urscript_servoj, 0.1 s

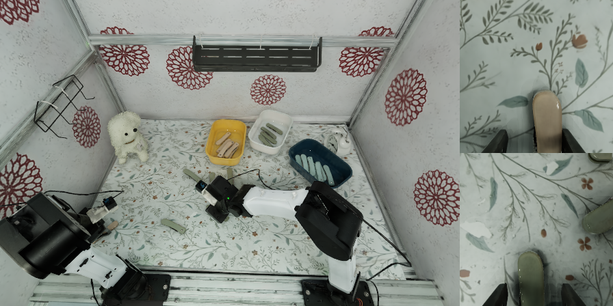R joints 55 113 69 -20 -1 0, 259 81 26, 29 41 -86, 83 -55 2, 49. L joints 56 93 48 -47 16 100, 178 474 15, 25 -21 -95, -70 -72 -3, 46. Camera -102 6 792, 63 3 -77, 3 -100 -1
servoj([0.9641, 1.9691, 1.2130, -0.3491, -0.0124, -0.0032]) # right
rq_move(125) # right
servoj([0.9796, 1.6226, 0.8356, -0.8246, 0.2780, 1.7502]) # left
rq_move(132) # left

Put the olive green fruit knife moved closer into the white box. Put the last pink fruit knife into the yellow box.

servoj([0.9671, 2.0064, 1.2165, -0.3528, -0.0221, -0.0050]) # right
rq_move(127) # right
servoj([0.9886, 1.6167, 0.8121, -0.8450, 0.2823, 1.7508]) # left
rq_move(131) # left
